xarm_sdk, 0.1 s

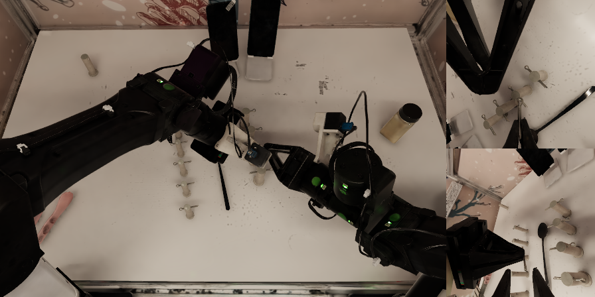R 271 -58 162, 69 64 -33, 15 -58 -80, 24. L 298 0 133, 8 -56 -82, -75 51 -42, 3. Camera 9 30 700, 44 1 -90, 1 -100 -1
right.set_servo_cartesian([271.4, -57.7, 161.6, -112.6, -30.0, -35.6])
right.set_gripper_position(222)
left.set_servo_cartesian([298.2, 0.2, 133.1, -152.9, -22.5, -135.0])
left.set_gripper_position(27)

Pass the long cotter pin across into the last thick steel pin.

right.set_servo_cartesian([279.4, -44.4, 162.2, -111.0, -30.3, -35.8])
right.set_gripper_position(230)
left.set_servo_cartesian([301.9, -13.6, 160.1, -147.0, -22.6, -139.7])
left.set_gripper_position(0)
